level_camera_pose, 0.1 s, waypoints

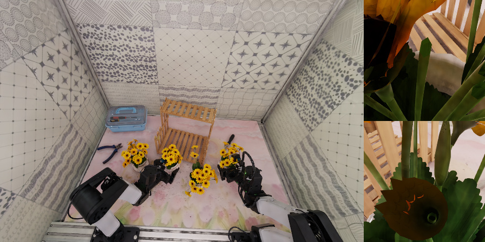R 265 765 373, -33 41 85, 93 2 36, 90. L -36 784 373, 58 34 74, 79 -2 -62, 87. Camera 857, 2 75 67, 100 -3 0
R566691343467541585593502536090 L491696343558534574579498438087

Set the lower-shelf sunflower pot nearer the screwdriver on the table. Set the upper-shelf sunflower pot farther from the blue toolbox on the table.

R567699345460536584590500543070 L489703341557537573579500438070
